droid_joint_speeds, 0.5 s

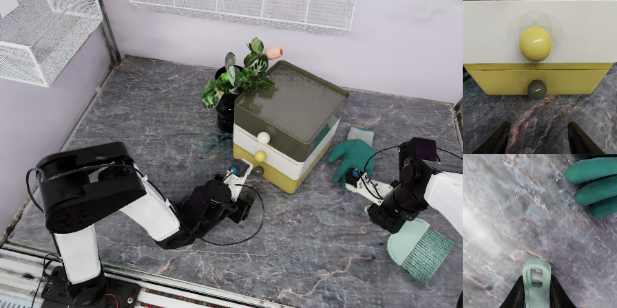R joints 2 86 53 -47 -3 -58, 287 -289 55, 18 6 -98, 85 -51 13, 23. L joints -51 104 27 54 -23 -8, 303 27 49, 83 -41 -38, -45 -89 -2, 55. Camera -114 -21 765, 57 12 -81, 21 -98 1

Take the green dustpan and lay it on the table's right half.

[0.00, 0.20, -0.01, 0.00, 0.00, 0.01, 1.00, 0.01, 0.01, 0.00, 0.01, 0.00, 0.00, 0.36]
